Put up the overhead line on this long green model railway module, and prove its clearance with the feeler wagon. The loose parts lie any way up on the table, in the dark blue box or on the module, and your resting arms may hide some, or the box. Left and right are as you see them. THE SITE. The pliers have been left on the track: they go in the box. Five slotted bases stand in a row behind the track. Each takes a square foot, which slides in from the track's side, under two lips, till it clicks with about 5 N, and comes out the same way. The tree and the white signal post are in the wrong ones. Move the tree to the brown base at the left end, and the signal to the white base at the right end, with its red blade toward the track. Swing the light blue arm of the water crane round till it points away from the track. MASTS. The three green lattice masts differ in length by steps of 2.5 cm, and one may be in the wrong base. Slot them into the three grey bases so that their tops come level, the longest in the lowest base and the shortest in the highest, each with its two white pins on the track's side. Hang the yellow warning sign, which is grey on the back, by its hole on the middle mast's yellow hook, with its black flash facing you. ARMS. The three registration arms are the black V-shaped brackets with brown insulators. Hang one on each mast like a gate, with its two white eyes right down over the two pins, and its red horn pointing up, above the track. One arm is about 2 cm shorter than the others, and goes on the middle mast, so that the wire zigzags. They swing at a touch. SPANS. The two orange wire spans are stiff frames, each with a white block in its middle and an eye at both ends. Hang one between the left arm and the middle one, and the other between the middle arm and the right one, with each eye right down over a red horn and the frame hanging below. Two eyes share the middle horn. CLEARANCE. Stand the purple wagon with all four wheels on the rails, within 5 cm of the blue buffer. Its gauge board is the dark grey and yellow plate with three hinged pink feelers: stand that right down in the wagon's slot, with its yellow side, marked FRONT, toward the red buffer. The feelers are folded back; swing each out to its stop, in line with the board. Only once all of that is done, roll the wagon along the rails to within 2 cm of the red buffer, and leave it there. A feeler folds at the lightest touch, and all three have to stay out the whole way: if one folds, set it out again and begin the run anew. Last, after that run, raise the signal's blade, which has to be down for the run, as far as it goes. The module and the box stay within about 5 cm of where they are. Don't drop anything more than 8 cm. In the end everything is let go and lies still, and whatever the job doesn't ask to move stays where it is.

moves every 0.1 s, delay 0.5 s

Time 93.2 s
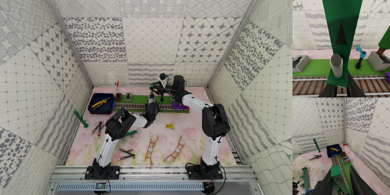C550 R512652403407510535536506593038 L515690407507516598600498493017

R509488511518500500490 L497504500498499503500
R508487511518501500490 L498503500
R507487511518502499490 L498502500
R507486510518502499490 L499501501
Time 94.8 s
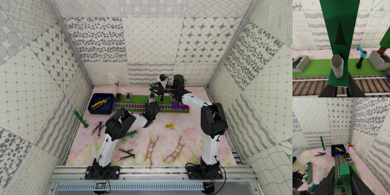C550 R511653400403509522522500597033 L515690407507517598600500493017

R503493506503503501490 L499504498
R503493506503503501490 L499504498
R503494505502503500490 L499505498
R503495505502503500490 L499505498
R503495505502503500490 L499505498
R503495505502503500490 L499505498
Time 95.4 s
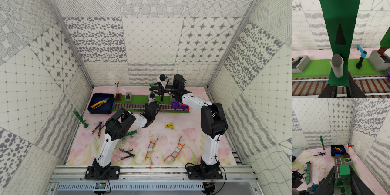C550 R511652400403508522522498597032 L514690407506517598600500493017

R503495505501503500490 L499505498
R503495504501503500490 L500505498
R503496504 L499505498
R502496504 L498505499
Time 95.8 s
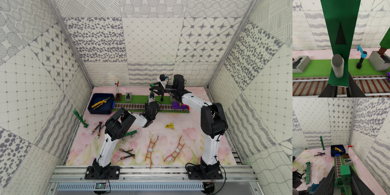C550 R511652400403508522522497597032 L514690407506517598600500493017

R502496503 L498504499
R502495502 L498504499
R502496502 L498504498
R502496501 L498504499
R501495501 L498503499
R501496500 L497503499
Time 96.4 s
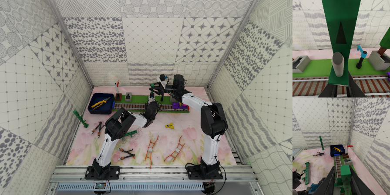C550 R511652401403508523523497597032 L514690407507517598600500493017

R501496500 L497503499
R501496500 L498503499
R501496500 L498503499
R501496500 L498503499
